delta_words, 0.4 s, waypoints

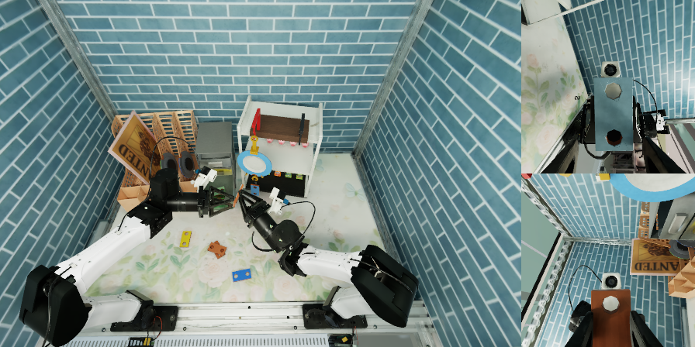R -54 599 406, -63 -26 74, -17 97 19, 34. L -91 601 384, 98 16 9, 17 -97 -19, 59. Camera 894, 0 77 64, 100 -1 0

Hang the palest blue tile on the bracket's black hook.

R tipnear 1 close 6 L right 14 up 2 away 6 ccw 1 open 1
